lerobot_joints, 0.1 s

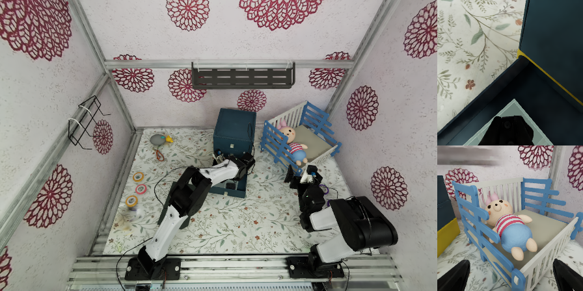R joints 6 90 9 78 15 2, 357 -311 143, 99 -15 -4, -15 -99 -1, 94. L joints -44 135 104 -50 -42 -75, 422 48 33, 56 39 -73, 56 -83 -2, 14. Camera -116 62 882, 64 -1 -77, -1 -100 0
{"right_j1.pos": 5.7, "right_j2.pos": 90.2, "right_j3.pos": 9.4, "right_j4.pos": 77.9, "right_j5.pos": 15.1, "right_j6.pos": 2.0, "right_grip.pos": 100, "left_j1.pos": -44.3, "left_j2.pos": 135.4, "left_j3.pos": 104.2, "left_j4.pos": -49.7, "left_j5.pos": -42.1, "left_j6.pos": -74.6, "left_grip.pos": 15}

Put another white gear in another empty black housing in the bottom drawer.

{"right_j1.pos": 5.7, "right_j2.pos": 90.2, "right_j3.pos": 9.4, "right_j4.pos": 77.9, "right_j5.pos": 15.1, "right_j6.pos": 2.0, "right_grip.pos": 100, "left_j1.pos": -43.9, "left_j2.pos": 126.3, "left_j3.pos": 102.0, "left_j4.pos": -49.0, "left_j5.pos": -41.5, "left_j6.pos": -75.2, "left_grip.pos": 15}
